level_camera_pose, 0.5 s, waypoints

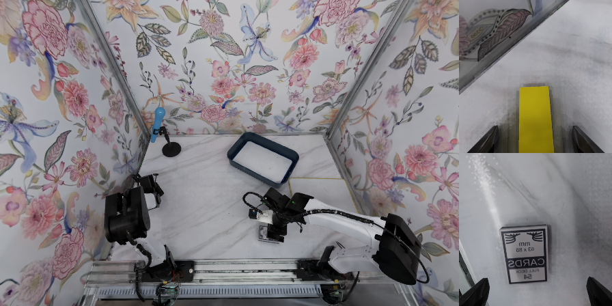R 166 807 278, -17 98 8, 20 -5 98, 93. L -415 872 461, -47 72 52, 73 -1 68, 70. Camera 886, -1 77 64, 100 1 0
R542702319483598508520495598093 L396718365453572552573499568070

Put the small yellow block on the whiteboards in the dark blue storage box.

R542706316481598504516499599094 L396718365453572551573499568069
